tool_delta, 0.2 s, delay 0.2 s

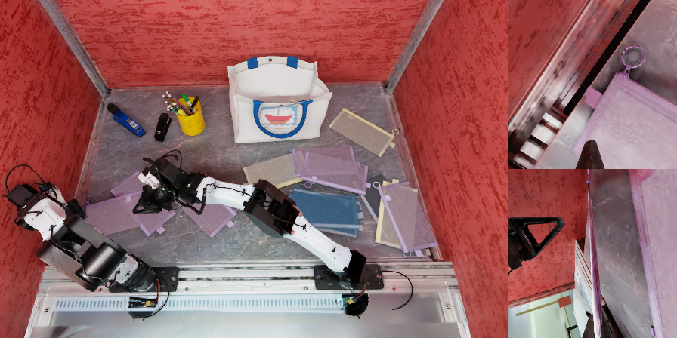R -367 900 330, -85 41 -32, 39 91 13, 3. L -556 911 306, -19 95 25, 81 0 59, 0. Camera 982, -1 88 47, 100 1 0

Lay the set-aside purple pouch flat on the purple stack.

R496469488501501500497 L509500496500504501500
